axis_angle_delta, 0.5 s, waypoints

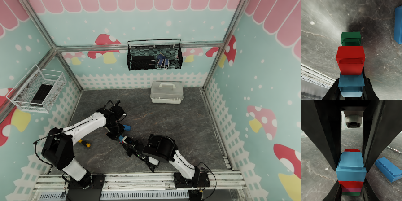R 218 109 54, 56 81 -14, 82 -57 -1, 31. L 229 122 95, -15 -19 -97, 80 -60 -1, 31. Camera -100 -79 898, 62 0 -79, -1 -100 -1

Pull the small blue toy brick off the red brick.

right position: -0.2 -0.3 -1.7; rotation: -0.91 0.41 0.08 4.8; gripper: 0.0
left position: -0.1 -0.1 1.9; rotation: -0.70 -0.71 -0.01 1.2; gripper: 0.0
